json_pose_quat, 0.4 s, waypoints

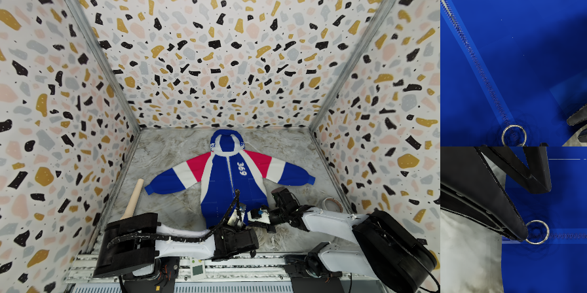R 147 -86 31, -5 79 -61, 100 6 0, 10. L 148 -21 57, 64 -30 -71, -41 -91 1, 31. Camera -62 59 790, 65 -1 -76, -1 -100 1
{"right": {"position": [0.147, -0.086, 0.031], "rotation": [0.321, -0.616, -0.653, -0.301], "gripper": 0.010}, "left": {"position": [0.148, -0.021, 0.057], "rotation": [0.084, 0.903, -0.195, 0.375], "gripper": 0.031}}

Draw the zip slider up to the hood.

{"right": {"position": [0.146, -0.086, 0.030], "rotation": [0.316, -0.620, -0.651, -0.302], "gripper": 0.000}, "left": {"position": [0.158, -0.026, 0.040], "rotation": [0.083, 0.903, -0.205, 0.368], "gripper": 0.032}}
